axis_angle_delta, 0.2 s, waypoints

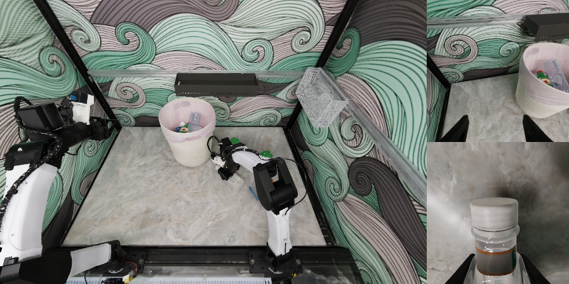R 374 -132 18, 9 10 -99, 72 -69 -1, 49. L 383 323 396, 90 -19 -40, -20 -98 1, 64. Camera -59 -63 801, 65 0 -76, 0 -100 0

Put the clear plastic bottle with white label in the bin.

right position: 0.2 0.1 0.3; rotation: 0.28 -0.96 -0.07 0.4; gripper: 3.9
left position: 0.0 0.0 0.0; rotation: 0.01 -0.04 -1.00 0.1; gripper: 6.5
